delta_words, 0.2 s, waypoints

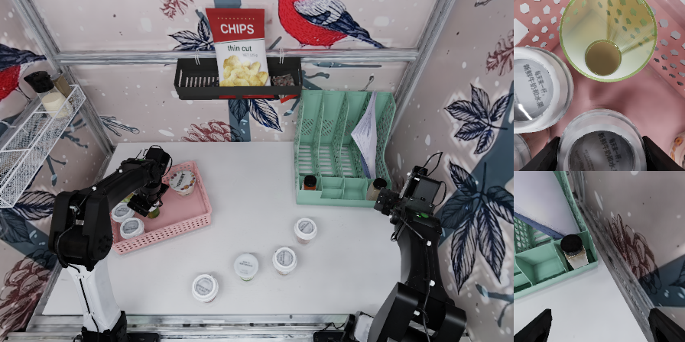R 410 689 457, 33 67 66, 89 0 -45, 85. L -374 803 537, -37 91 18, 43 -1 90, 71. Camera 875, 0 76 64, 100 1 0

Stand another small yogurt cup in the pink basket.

R right 0 tipaway 0 open 1 L right 1 down 5 near 3 tipnear 1 close 4
